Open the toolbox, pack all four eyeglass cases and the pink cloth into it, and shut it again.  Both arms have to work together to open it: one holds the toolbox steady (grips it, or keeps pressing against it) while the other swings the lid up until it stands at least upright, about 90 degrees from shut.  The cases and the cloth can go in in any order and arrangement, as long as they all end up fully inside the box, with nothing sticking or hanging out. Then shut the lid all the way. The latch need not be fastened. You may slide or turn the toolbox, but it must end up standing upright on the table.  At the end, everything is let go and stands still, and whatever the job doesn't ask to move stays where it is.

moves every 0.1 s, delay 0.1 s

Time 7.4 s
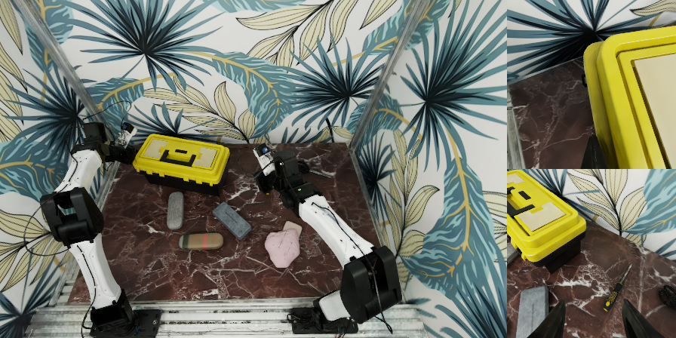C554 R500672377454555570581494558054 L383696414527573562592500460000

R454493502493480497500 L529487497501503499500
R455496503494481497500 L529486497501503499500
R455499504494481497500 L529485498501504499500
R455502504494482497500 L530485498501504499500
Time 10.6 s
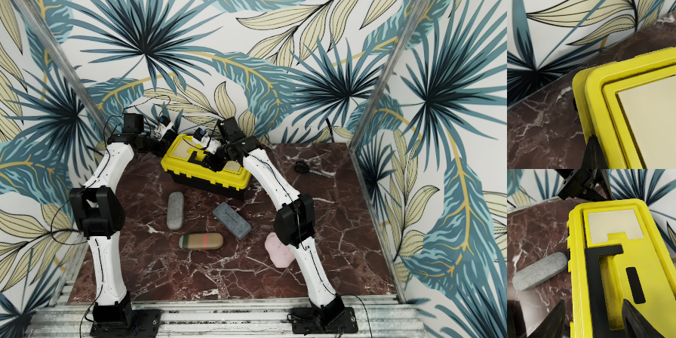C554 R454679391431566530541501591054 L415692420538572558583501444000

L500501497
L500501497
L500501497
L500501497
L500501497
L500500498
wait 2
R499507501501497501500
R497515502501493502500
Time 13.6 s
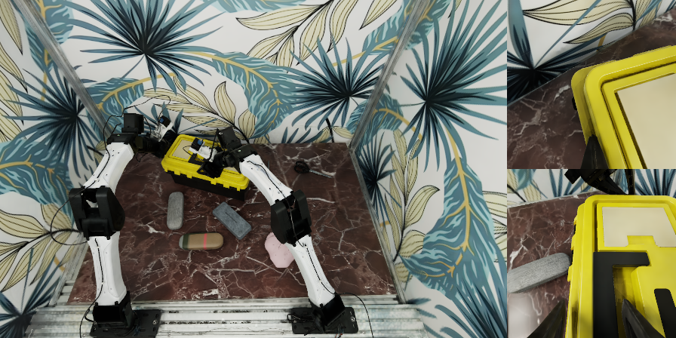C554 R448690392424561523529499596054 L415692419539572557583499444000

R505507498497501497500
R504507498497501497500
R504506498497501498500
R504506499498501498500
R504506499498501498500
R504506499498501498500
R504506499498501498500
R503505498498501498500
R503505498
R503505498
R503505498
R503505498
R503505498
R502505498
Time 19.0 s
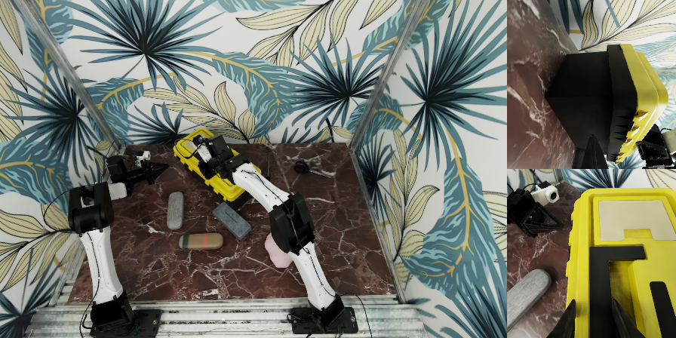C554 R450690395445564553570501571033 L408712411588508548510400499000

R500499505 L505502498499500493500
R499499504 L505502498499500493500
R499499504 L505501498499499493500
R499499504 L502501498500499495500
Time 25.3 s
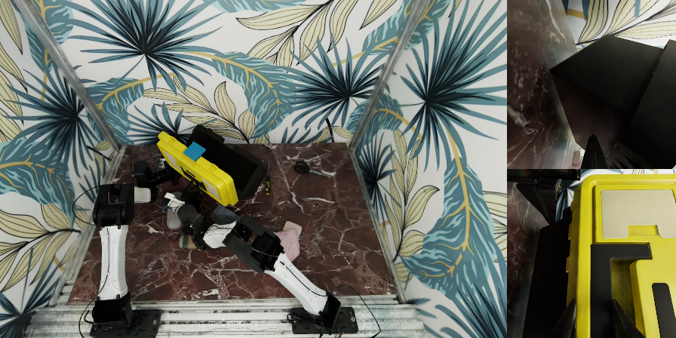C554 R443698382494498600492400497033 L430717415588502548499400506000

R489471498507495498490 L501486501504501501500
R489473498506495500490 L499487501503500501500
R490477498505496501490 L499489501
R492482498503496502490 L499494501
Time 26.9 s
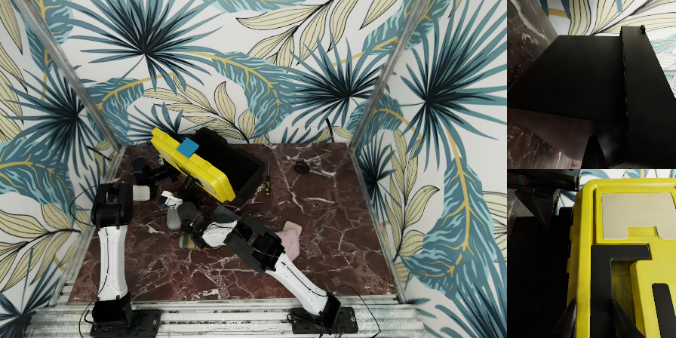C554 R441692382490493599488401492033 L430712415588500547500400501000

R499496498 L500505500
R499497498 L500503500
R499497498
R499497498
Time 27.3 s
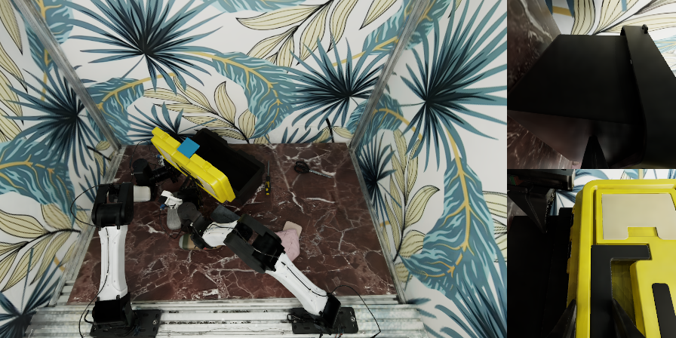C554 R441692382490493599489401492033 L430713415588501547500400502000

R499497499
R499497499
R499497499
R499497499
R499497499
R499498499
R499498499
R499498499
R499498499
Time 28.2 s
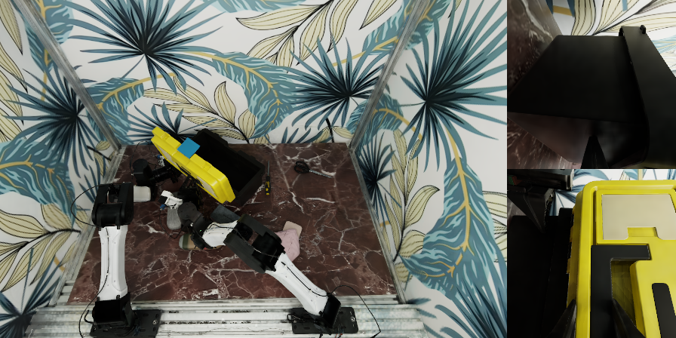C554 R441692382490493599489401492033 L430713415588501547500400502000

R499498499
R499498499
R499498499
hold
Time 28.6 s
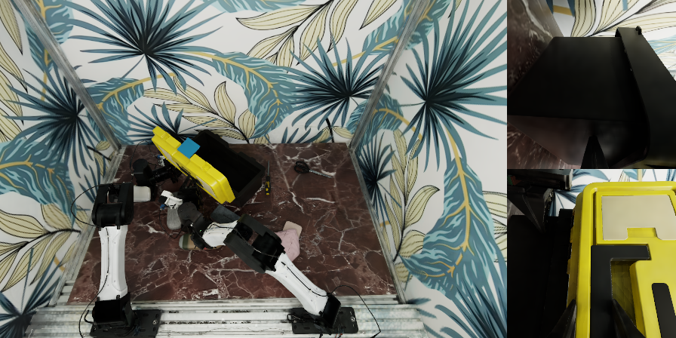C554 R441692382490493599489401492033 L430714415588501547500400502000

hold
hold
hold
hold
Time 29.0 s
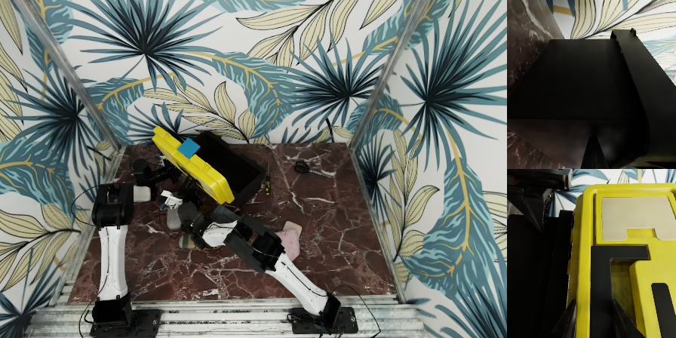C554 R441692382490492599490401491033 L430713415588501547500400502000

hold
hold
hold
R499501500500500500519
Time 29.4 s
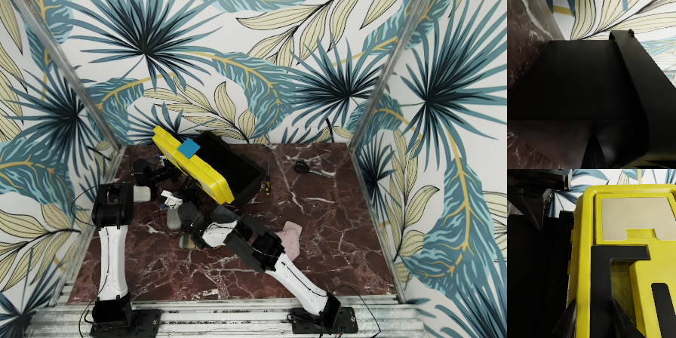C554 R441692382490492599490401491033 L430713415588501547500400502000

R499502500500500500519
R503504501500501501513
R514511509498506501500
R521511514498509502500
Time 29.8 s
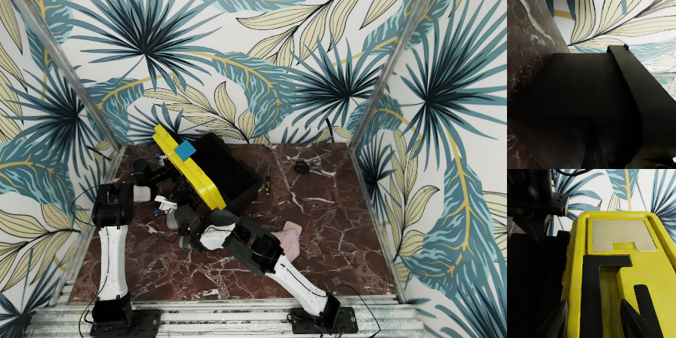C554 R434690378480491598488401488051 L430713415588501548500400502000

R524511515498511503500 L501499498
R523511515498511503500
R524511515498511503500
R524511515498511503500
R523511515498510502500
R522511514498510502500
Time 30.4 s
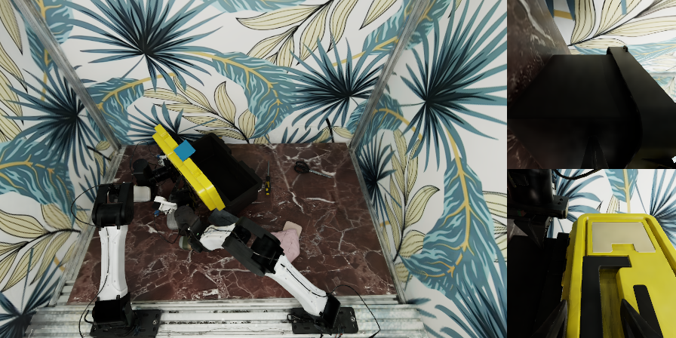C554 R434690378480491598489401489051 L430713415588501548500400502000

R520510512498509502500
R518511511498509501500
R515512510498508500500
R511512507498506498500
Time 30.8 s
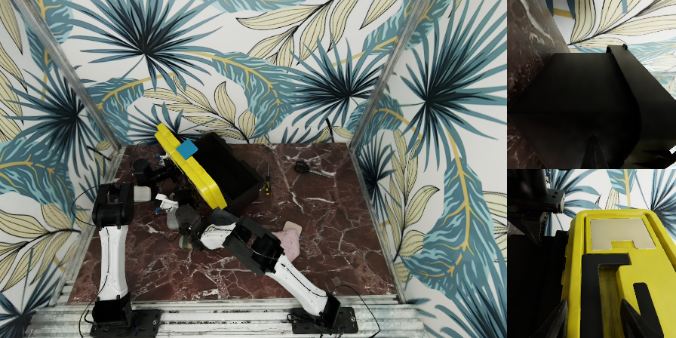C554 R438690380486490598492401489051 L430713415588501548500400502000

R505511503498503498500
R499510500498500497500
R496510499498499497500 L498499500
R496510499498499497500
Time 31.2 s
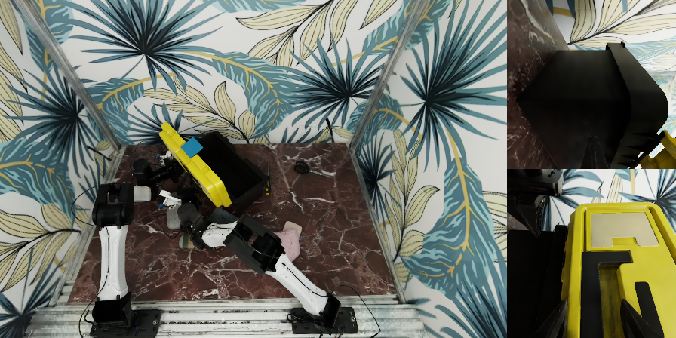C554 R440690381489490599492401490051 L430713415588501547500400502000

R496510499498499497500
R496510499498499497500
R496510499498498497500
R496509499498498497500
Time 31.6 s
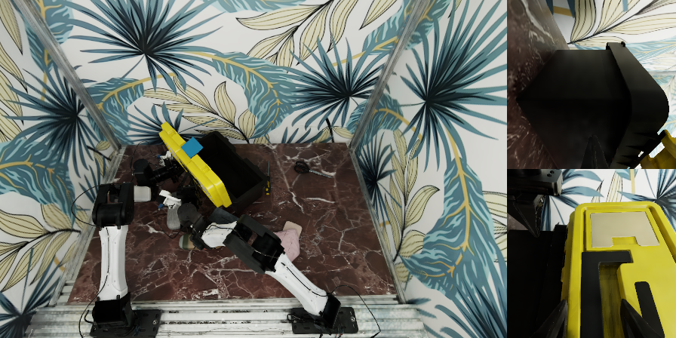C554 R440690381490490599493401489051 L430714415588501547500400502000

R497508499498498497500
R497508499499499497500
R498507499499499497500
R499505499
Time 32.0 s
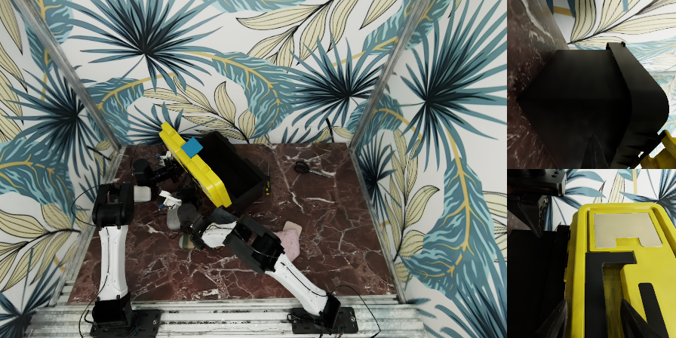C554 R440692381489491599491401490051 L430714415588501547500400502000

hold
hold
hold
hold
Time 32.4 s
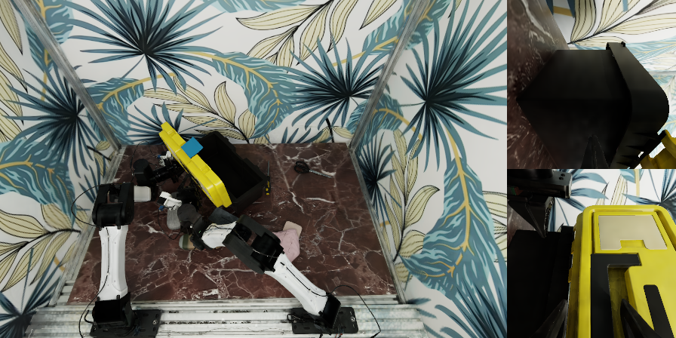C554 R439692381489492599491401491051 L430714415588501547500400502000

hold
hold
hold
R500497500
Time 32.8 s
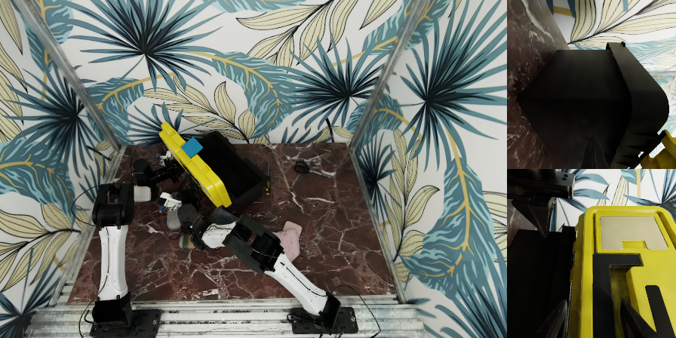C554 R440693381488492599489401491051 L430714415588501547500400502000

R500497500
R500497500
R498498498
R495498496
R492499493
R489500490
R484501487
R481502485
R486505490
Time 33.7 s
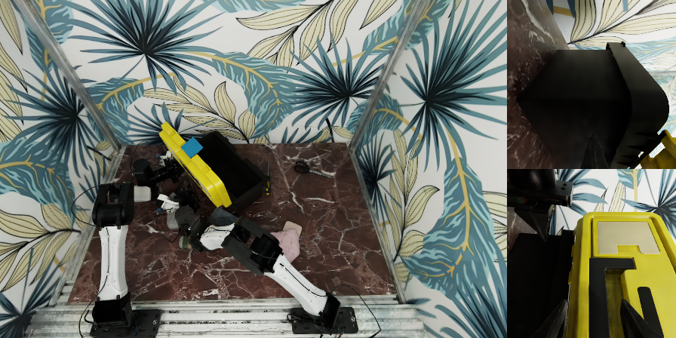C554 R436692378487491599490401490051 L430714415588501547500400502000

R493507494
R498506499 L496500498
R499504500 L491500496
R499504500 L485500491
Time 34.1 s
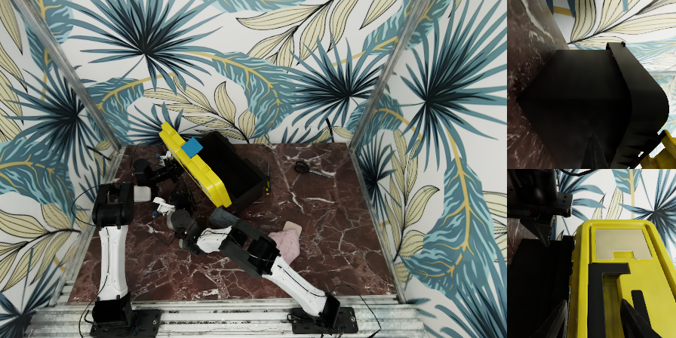C554 R434692377487491599490401490051 L430714415588501547500400502000

R499504500 L478500488
R490506492 L471498484
R481507485 L469495483
R479508481496501505500 L466494480
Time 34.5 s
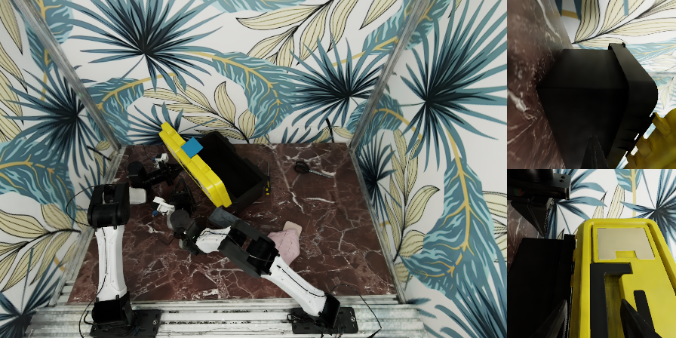C554 R433693376489491599490401490051 L422715411588501548499400504000

R481508480493502510500 L465494477503501501500
R490507485489504516500 L470494477503501503500
R495507490487506520500 L476494478503501505500
R499509493486507521500 L481493479503500508500
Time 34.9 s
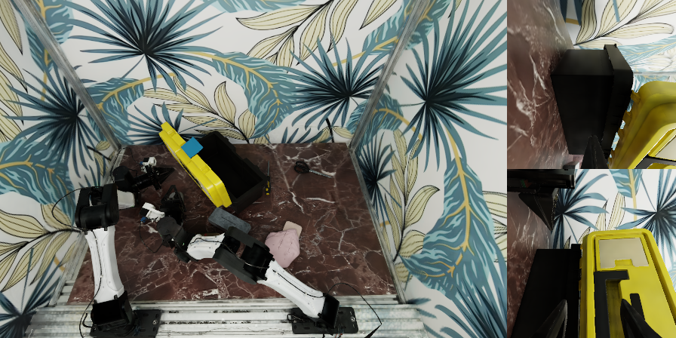C554 R427696370491498600501400498051 L411713405587502549501400502000

R500506493486507522500 L483495479503499509500
R500502492486507523500 L483498478502497511500
R501498491487507523500 L483502477501496512500
R501494491487507523500 L483504475500495514500
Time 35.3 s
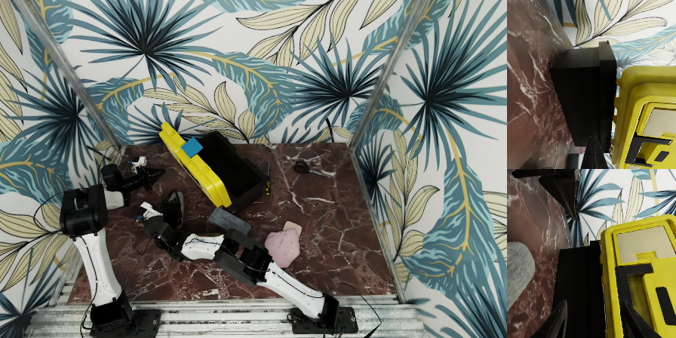C554 R426702368496511599518402512051 L406708400585509552512401497000

R502491491488507523500 L482504474501494517500
R502490491488507524500 L480504472501492520500
R503491490487507524500 L479505469501491523500
R502492489486507525500 L479506467501490524500
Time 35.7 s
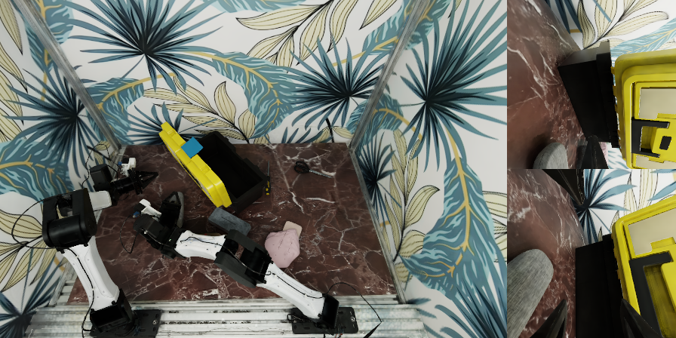C554 R425703367500523597538410521051 L400704392579521558530405493000

R501495488485507525500 L479506467501490525500
R501499487485507525500 L479506468501489526500
R501506487484507524500 L479506469501489526500
R501514486483506523500 L479505470501489526500
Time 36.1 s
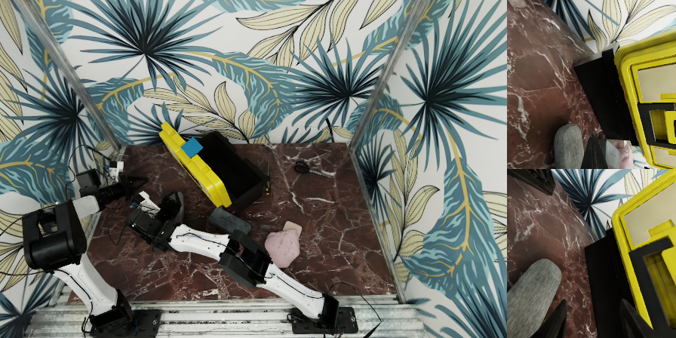C554 R424698365499534594561426528051 L395700382565535567554416492000

R501518486482506522500 L478504470501489526500
R500520486482506522500 L478504471500489526500
R499519487482506522500 L477503471500489526500
R499517488482507522500 L477503471500489526500
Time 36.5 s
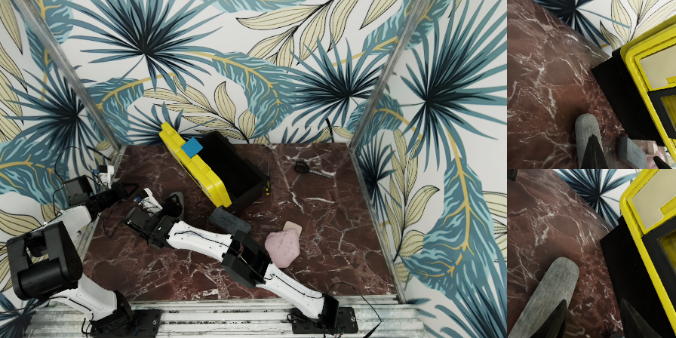C554 R423701361494547588577446534051 L390696374548546575574433494000

R499515489482507523500 L476504470500488525500
R500513491483507523500 L476504470500488525500
R500513491483507523500 L476504470501488525500
R501509491483508524500 L475502471501488525500
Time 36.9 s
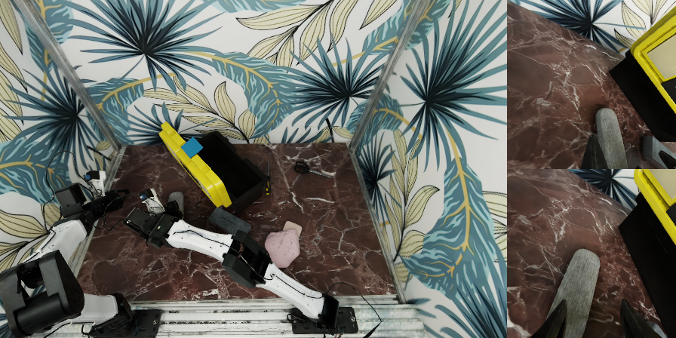C554 R422708357488559580588468537051 L385692365527551581589455499000

R501500494483508526500 L475502471501488525500
R500487497489507521500 L480505481499490518500
R498482498491506522500 L481506482498491516500
R496483499492506521500 L482507483498491515500
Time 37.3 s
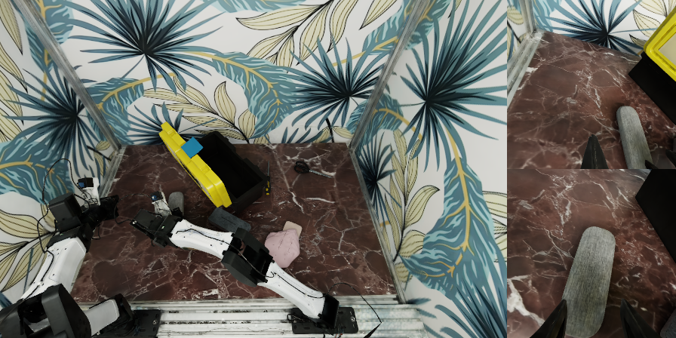C554 R422714355483568572593488534051 L380689358509551586597475505000

R497487498491505520500 L483508481498491514500
R497485501494505516500 L487507486498493510500
R499482502497504512500 L487507488498494509500
R500479502499503509500 L488509489497494508500
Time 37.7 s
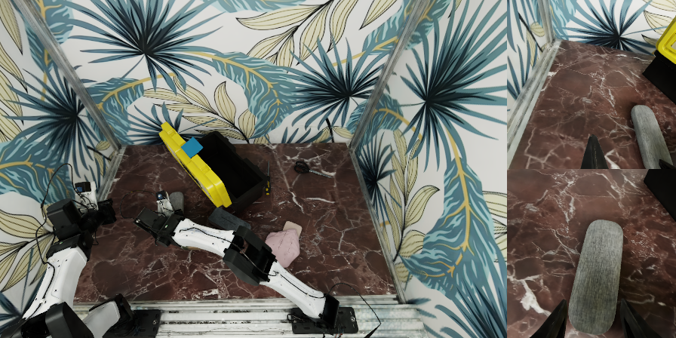C554 R421717354478571567595501530051 L377687354498549587599487510000

R501479502500502507500 L489509488498494507500
R502478502500501506500 L489508489498494507500
R502477502500501505500 L490508490498494506500
R501479503501501505500 L489507490498495506500
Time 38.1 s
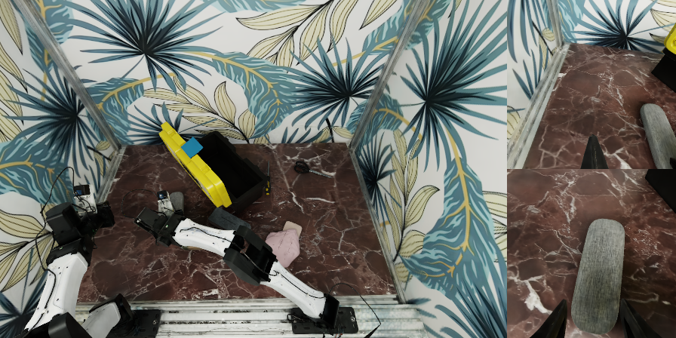C554 R421715354476571567595504530051 L375687351491548587599495513000

R501486503501501503500 L490507491498495506500
R501497502 L492509493498496504500
R501505500 L494511495497496502500
R501507499 L495511497497497500500
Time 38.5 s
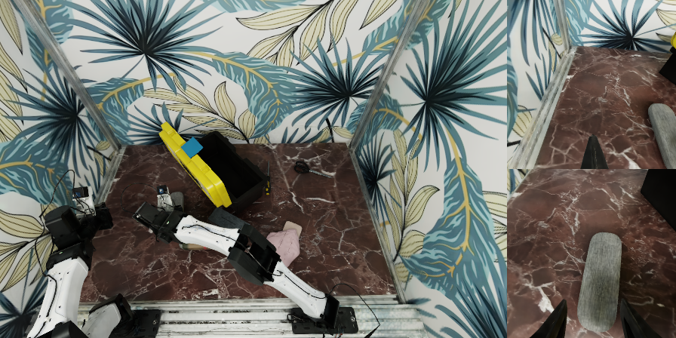C554 R421709355473568568595508529051 L374686349486547587599500515000

R501507499 L496510498498497500500
R501507499 L497510498498498499500
R501507499 L497510498498498499500
R501507499 L497507499
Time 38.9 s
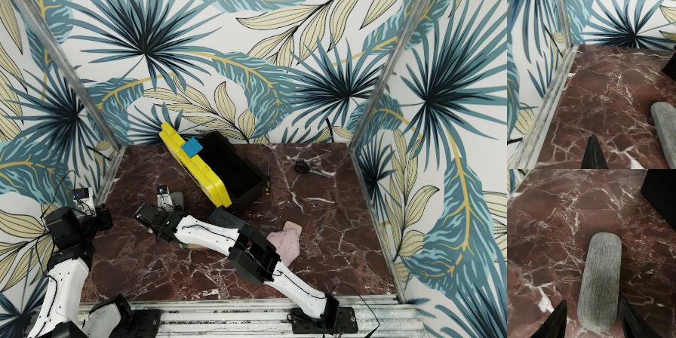C554 R421709355474568568595508529051 L374687349486548586599500516000

R501507499 L497504500
R501507499 L497503501
R501506499 L498502501
R501506499
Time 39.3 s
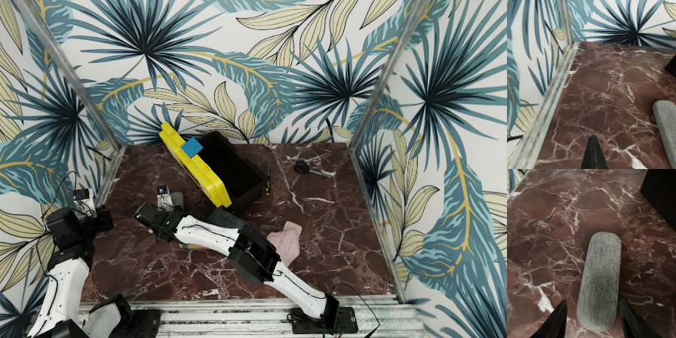C554 R421710355474569568595508529051 L373689348485549586599500517000

R501506500
R501505500
R500505500
R500504500
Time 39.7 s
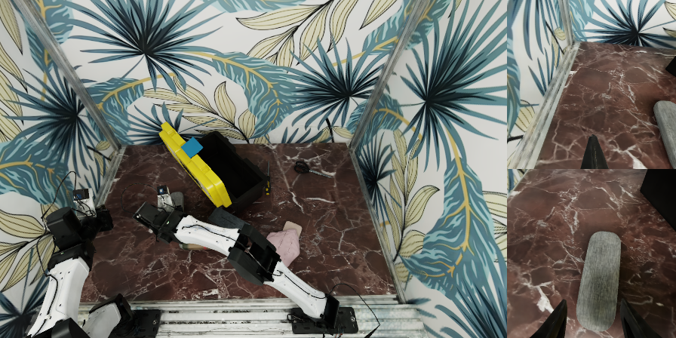C554 R421710355474569568595508529051 L373688349485549586598500517000

R500504500
hold
hold
hold
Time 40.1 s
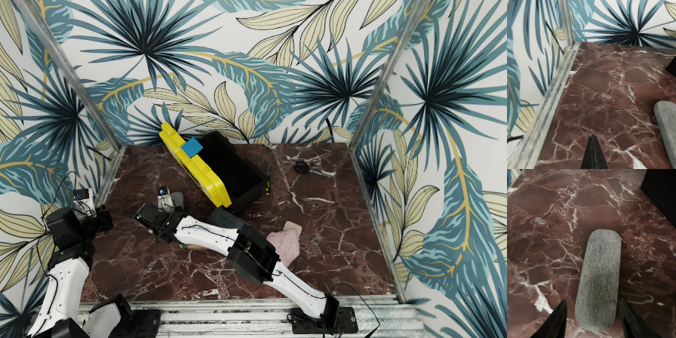C554 R421711355475569567595507529051 L373688349485549586598500517000

hold
R500510503500501501540
R500521505500501501540
R499530507500501501524
R498531509500501501505
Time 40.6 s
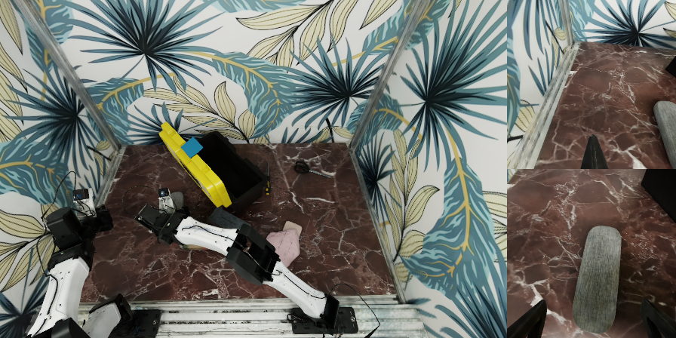C554 R422717355476570567596506529092 L373688349485549586598500518000

R496521509
R495513508501501503500
R494508506502500504500
R494507505502500504500
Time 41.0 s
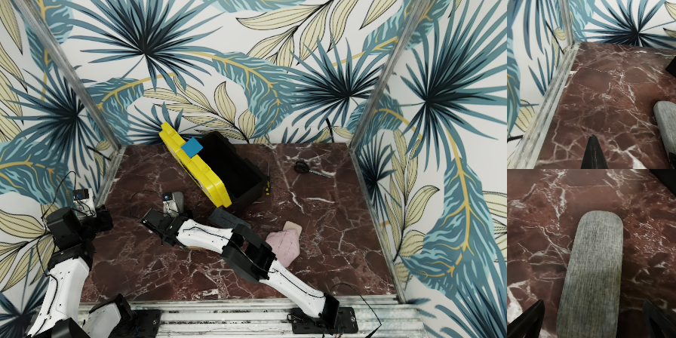C554 R422724357477571567596505527094 L373688349485549586598500518000

R495507505501500503500
R495507505
R496506505
R496505505
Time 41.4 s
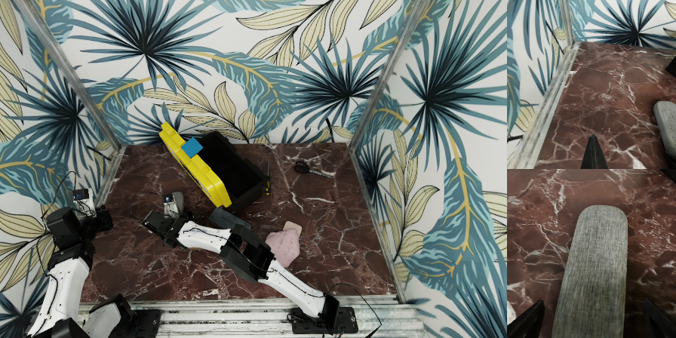C554 R422728357477570567596505527094 L373688349485549586598500518000

R495503505501500503500
R495502504
R496501504
R496499503
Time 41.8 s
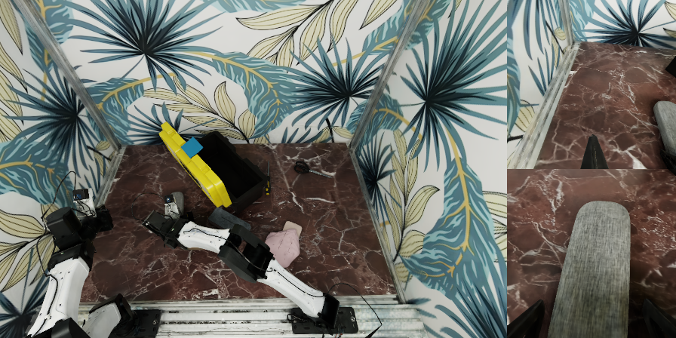C554 R422730358477570568596506527094 L373688349485549586598500518000

R496498503
R496497503
R497497503
R497497503
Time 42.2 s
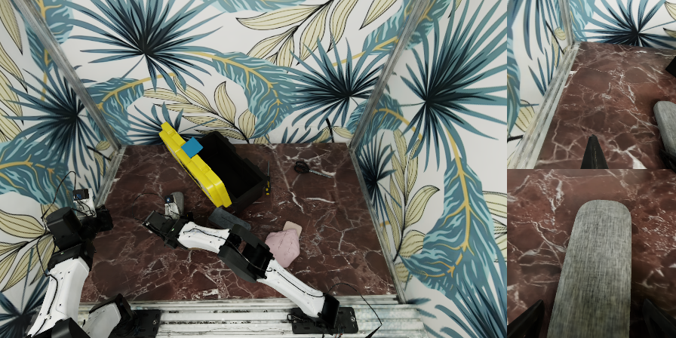C554 R421730358476570568596506527094 L373688349485549586598500518000

R498497502
R498498501
R498498500
R499498500
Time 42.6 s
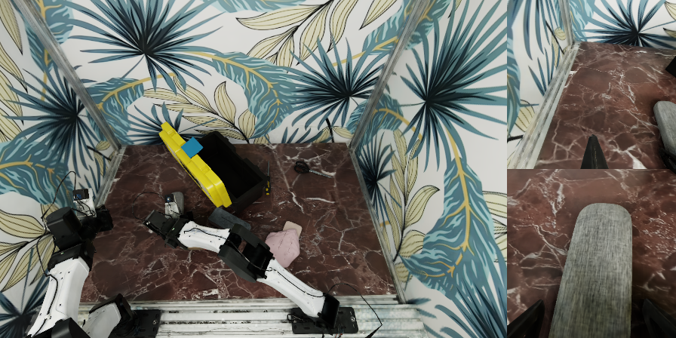C554 R421730358476569568596507527094 L373688349485549586598500518000

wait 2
R499499500500500500493
R499499500500500500493
R499499500500500500486
R500499500500500500486
R500500499500500500486
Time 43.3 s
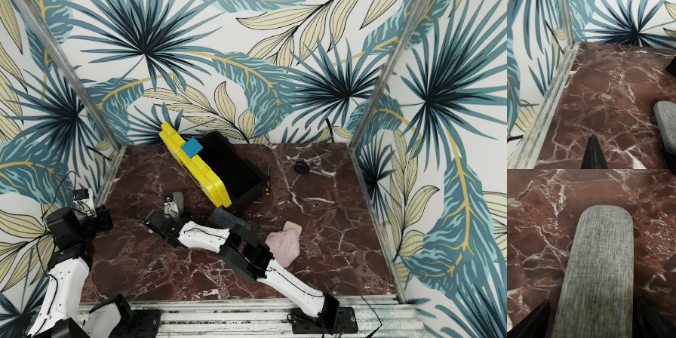C554 R421729359475569568596508527077 L373688349485549586598500518000

R500500499500500500486
R501501499500500500486
R501501500500500500486
R501501500500500500486
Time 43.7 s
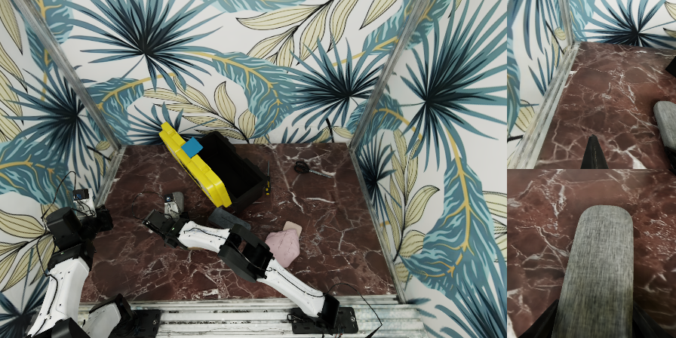C554 R421729359475569568596508527063 L373688349485549586598500518000

R501501499500500500486
R501500499500500500493
R501501500500500500493
R501501500500500499493
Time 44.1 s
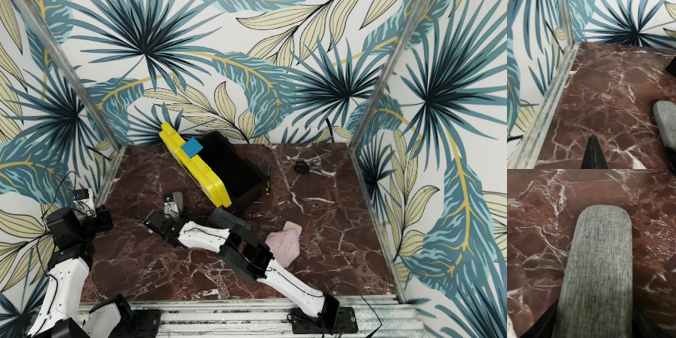C554 R421729359475569568596508527063 L373688349485549586598500518000

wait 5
R501492500
R501482500
R501468499
R500454498
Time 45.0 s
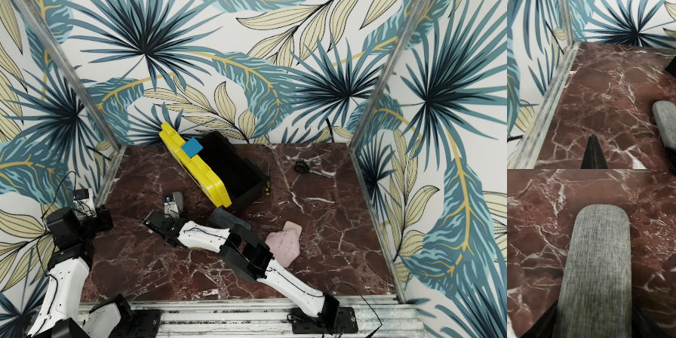C554 R422729358477571567596505527062 L373688349485549586598500517000

R497434494503499503490
R495416491505498506490
R494422493505498507490
R490410488507497509490
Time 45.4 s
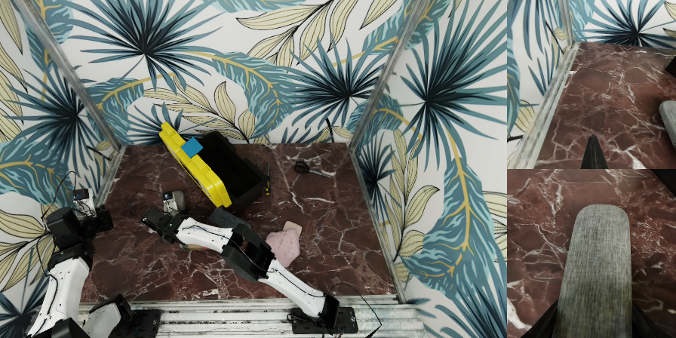C554 R423720356479572566596502529062 L373688349485549586598500517000

R491428491507498508490
R494424487507497507490
R497415484508497506490
R498424488507498506490
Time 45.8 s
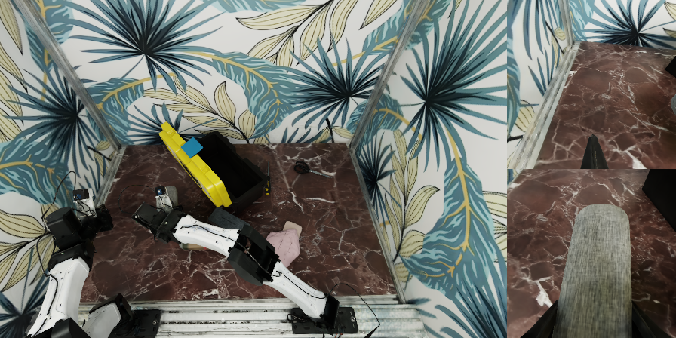C554 R421707352475571566595503532061 L373688349485549586598500517000

R499412486509497508490
R501428491508499508490
R504422489508498507490
R506412486509497507490
